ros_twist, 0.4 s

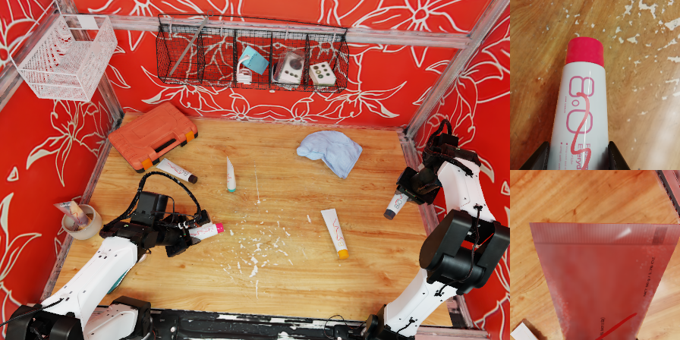R 380 -417 117, 19 4 -98, -55 -83 -14, 33. L 232 191 76, 34 -50 -80, -90 -41 -13, 40. Camera -85 25 883, 56 1 -83, 5 -100 3

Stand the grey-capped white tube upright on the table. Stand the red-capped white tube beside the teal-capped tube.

right_twist: {linear: {x: 0.034, y: 0.051, z: 0.048}, angular: {x: -0.16, y: -0.54, z: 0.13}}
right_gripper: {position: 0.005}
left_twist: {linear: {x: 0.076, y: -0.063, z: 0.043}, angular: {x: 0.60, y: -0.12, z: -0.40}}
left_gripper: {position: 0.005}
